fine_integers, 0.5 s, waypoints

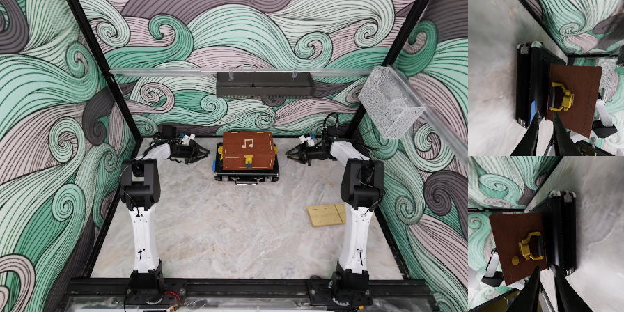R 521 -201 112, 27 86 -44, -10 -43 -90, 21. L 530 172 111, 30 -84 -46, 7 -46 89, 21. Camera -139 40 871, 65 1 -76, 0 -100 0
52130,-20136,11150,-20156,2774,-2150,2089,52958,17187,11075,20376,2639,2649,2077

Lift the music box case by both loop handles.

51788,-21580,16099,-20173,2127,-2929,2046,51952,18279,16290,20119,1977,3091,1992
